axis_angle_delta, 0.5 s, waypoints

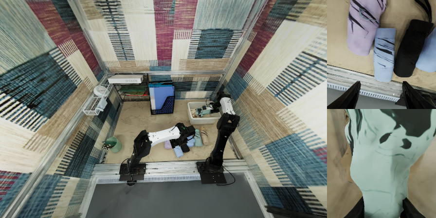R 474 -422 112, 19 10 -98, 98 4 20, 45. L 147 -53 116, -1 1 -100, 32 -95 -1, 70. Camera -112 59 889, 63 -1 -78, -2 -100 -1

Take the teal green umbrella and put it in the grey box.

right position: -2.1 0.4 -3.0; rotation: 0.32 0.94 -0.07 9.3; gripper: 3.3
left position: 0.0 0.0 -0.1; rotation: -0.51 0.12 -0.85 0.1; gripper: 7.0
